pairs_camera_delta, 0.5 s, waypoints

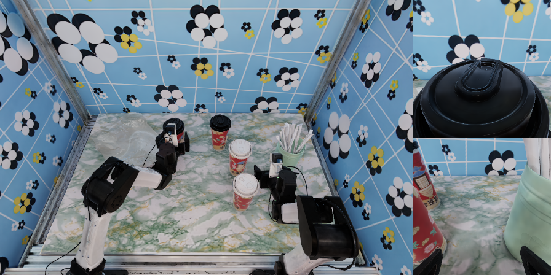R 244 120 938, -9 -50 86, 100 -3 8, 91. L -137 -16 1003, 3 -72 69, 100 4 -1, 91. Camera 885, 0 -64 -77

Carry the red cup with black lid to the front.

R: position x=+0 y=+0 z=+0 | L: position x=+0 y=-1 z=-2 rotation rx=+0.3 ry=+0.2 rz=-0.2 grip=-10
